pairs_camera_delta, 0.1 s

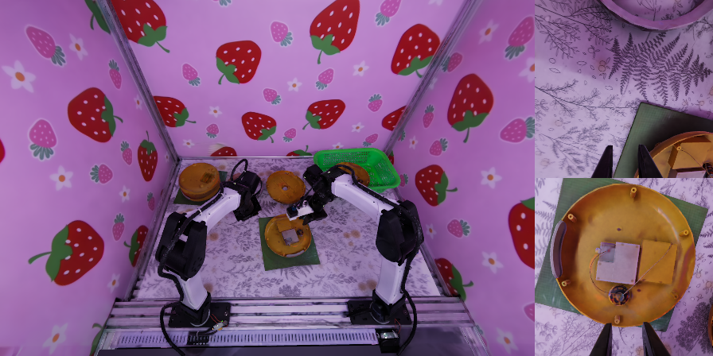R 143 166 855, -35 70 62, -41 -71 57, 25. L -71 153 901, 11 45 89, 89 -44 11, 21. Camera 874, 0 -64 -77

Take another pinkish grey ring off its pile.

R: position x=-25 y=-19 z=-29 rotation rx=+8.9 ry=-7.9 rz=-1.9 grip=+1 | L: position x=-14 y=-20 z=+20 rotation rx=+2.0 ry=-6.5 rz=-12.4 grip=+1
